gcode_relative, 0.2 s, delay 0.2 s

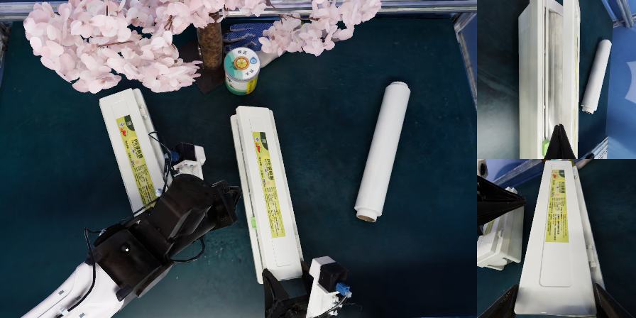R 148 -81 110, 82 35 -46, 14 -89 -42, 72. L 288 5 137, 48 -59 -65, 9 -71 70, 0. Camera 151 3 769, 30 -1 -95, -3 -100 0

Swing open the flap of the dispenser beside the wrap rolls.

T1 G91 G1 X0.5 Y-4.8 Z3.4 A7.0 B1.3 C0.1 S64.6
T2 G91 G1 X1.4 Y-7.0 Z-3.2 A0.2 B0.1 C0.0 S0.0
